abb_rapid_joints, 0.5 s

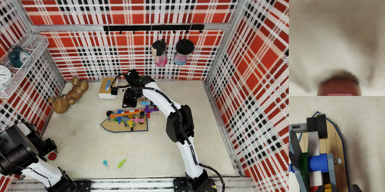R joints 35 127 123 -62 -25 -47, 391 48 179, 8 56 -83, 100 -7 5, 29. L joints 44 95 50 -56 1 0, 159 453 23, -13 -13 -98, 68 -73 0, 58. Camera -133 -64 879, 64 0 -77, -1 -100 -1
T_ROB_R: MoveAbsJ [35.1,126.9,123.5,-62.1,-24.7,-47.3], vmax, fine, tool0;
T_ROB_R: g_MoveTo 28.5;
T_ROB_L: MoveAbsJ [43.9,94.5,50.1,-56.2,0.6,0.1], vmax, fine, tool0;
T_ROB_L: g_MoveTo 58.3;

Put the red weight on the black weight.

T_ROB_R: g_MoveTo 28.8;
T_ROB_L: MoveAbsJ [43.6,94.9,49.5,-55.9,0.7,0.7], vmax, fine, tool0;
T_ROB_L: g_MoveTo 54.0;
